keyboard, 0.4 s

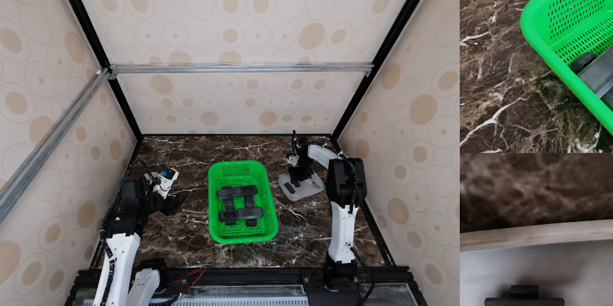R 335 866 559, 0 100 0, 96 0 28, 40. L -185 655 373, 44 57 69, 84 1 -54, 74. Camera 881, 1 76 65, 100 -1 0

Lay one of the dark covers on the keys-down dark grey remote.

R> r1 w4 x19
